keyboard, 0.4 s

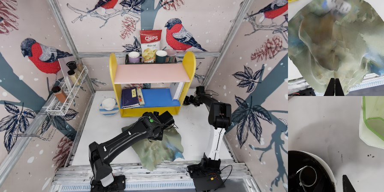R 445 848 695, -2 85 52, 91 23 -35, 21. L 55 655 290, 6 96 27, 98 0 -20, 0. Camera 890, 0 74 67, 100 0 0

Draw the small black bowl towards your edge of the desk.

R> a1 x13
